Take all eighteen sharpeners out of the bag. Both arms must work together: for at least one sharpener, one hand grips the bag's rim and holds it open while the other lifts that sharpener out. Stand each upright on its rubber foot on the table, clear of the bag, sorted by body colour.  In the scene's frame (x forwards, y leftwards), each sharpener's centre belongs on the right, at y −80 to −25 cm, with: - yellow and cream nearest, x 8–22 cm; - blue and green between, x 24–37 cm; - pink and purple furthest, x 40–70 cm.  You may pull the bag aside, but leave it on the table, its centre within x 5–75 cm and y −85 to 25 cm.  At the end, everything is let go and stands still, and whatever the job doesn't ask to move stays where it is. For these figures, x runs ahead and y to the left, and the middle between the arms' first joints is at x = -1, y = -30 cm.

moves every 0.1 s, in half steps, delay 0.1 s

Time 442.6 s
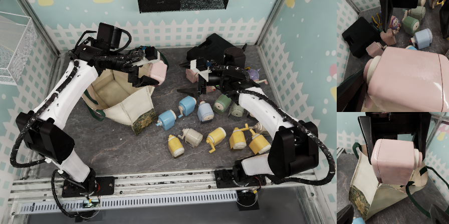C561 R510648368402517512508474596090 L491640372587548514499529404079

hold
L500504502
L500504502
L500504502
L500504502
L498504502
L498504502
L498504502
L498504502
R478504501499504512500 L498504502
R456508502499506522500 L498504502
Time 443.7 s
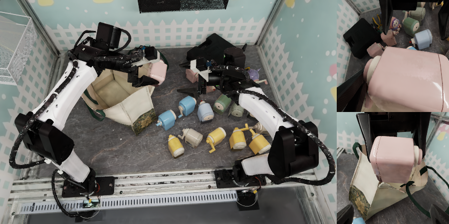C561 R510648368402517513508475596090 L491639372587548514499530405079

R428504506500508528500 L500504502
R409482519508510533500 L498504502
R414462527513512527500 L500504502
R428454530513514521500
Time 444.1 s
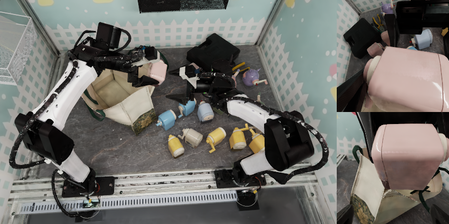C561 R498656366401510511509481598090 L491640372587548515499530405079

R448452529511514515500
R458450530511512513500
R473450523513508513460
R485454517513506511460
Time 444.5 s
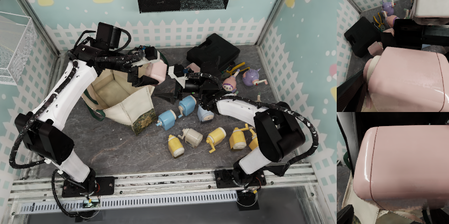C561 R489655369401507515513481597081 L491640372586548515500530405079

R492462508512502509460
R492462500510500509460 L502498506
R492462500510500509460 L502498504
R492462500510500509460 L502498504
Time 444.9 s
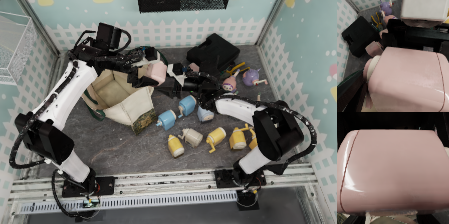C561 R489655370402506517516480597061 L491640372586549514499529404079

R492462500510500509490 L502498504
R492462500510500509490 L502498504
R492466500510498507490 L502498504
R492470498508498506490 L502504504
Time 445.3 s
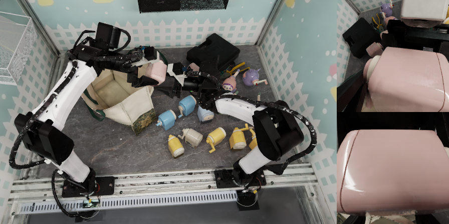C561 R489654370402505517516479596061 L491639372587548514499530405079

R494476498506500506490 L502508504
R496482498504500504490 L502514504
R496486498 L504516506
R496488498 L504520506
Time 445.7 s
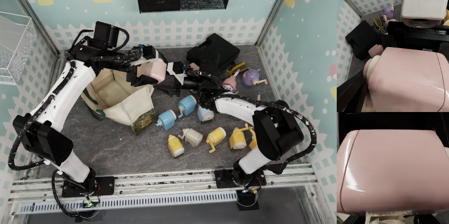C561 R488652370401503517515477596061 L491637371588546515499532405078

R498488498 L504520506
R498488498 L504520506
R498488498 L504520506
R498488498 L504520506
R496488498 L504520506
R496488498 L504520506
R498488498 L504520508496498504490
R498488498 L504520506496498504490
R498488498 L504520506496498504490
R498488498 L504520506496498504518
R496488498 L504520506496498504518
R496490498 L504520506496498504516
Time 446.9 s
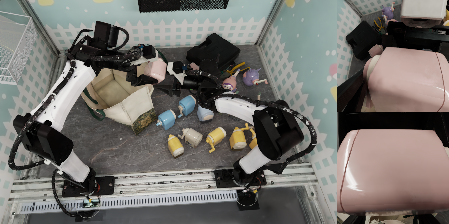C561 R487651370401502516515477596061 L491637372588545515499533406086

R510508507 L498526502492498506500
R516522509496504494490 L494526500490496505500
R514524507496502494490 L494524500490496505500
R512522505496502494490 L474506495492498504500
